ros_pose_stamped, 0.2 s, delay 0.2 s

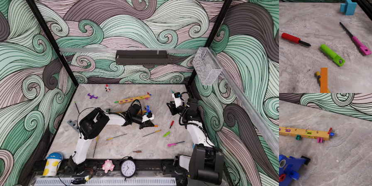R 365 -274 201, 79 46 -40, 48 -88 -8, 30. L 259 -157 77, -18 -91 -37, -98 16 9, 6. Camera -134 -53 896, 65 -1 -76, 0 -100 1
right_pose: {position: {x: 0.3651, y: -0.2737, z: 0.2013}, orientation: {x: -0.815, y: -0.186, z: -0.523, w: 0.166}}
right_gripper: {position: 0.0296}
left_pose: {position: {x: 0.2588, y: -0.1567, z: 0.0771}, orientation: {x: 0.554, y: -0.616, z: 0.334, w: 0.450}}
left_gripper: {position: 0.0058}

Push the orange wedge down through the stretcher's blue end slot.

right_pose: {position: {x: 0.3519, y: -0.2530, z: 0.1958}, orientation: {x: -0.775, y: -0.291, z: -0.501, w: 0.252}}
right_gripper: {position: 0.0307}
left_pose: {position: {x: 0.3013, y: -0.1382, z: 0.1454}, orientation: {x: 0.509, y: -0.541, z: 0.424, w: 0.517}}
left_gripper: {position: 0.0000}
